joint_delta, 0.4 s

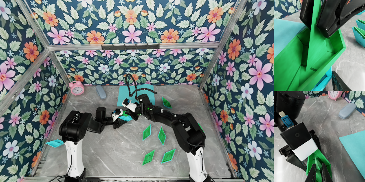R joints 35 120 81 1 -30 -23, 404 79 117, 26 80 -54, 95 -31 0, 10. L joints -10 124 48 41 54 29, 401 100 32, 34 -88 -34, -93 -36 0, 49. Camera -85 -24 910, 65 4 -76, 2 -100 -3

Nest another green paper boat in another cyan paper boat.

R498509491513497501498 L500500500500500500498
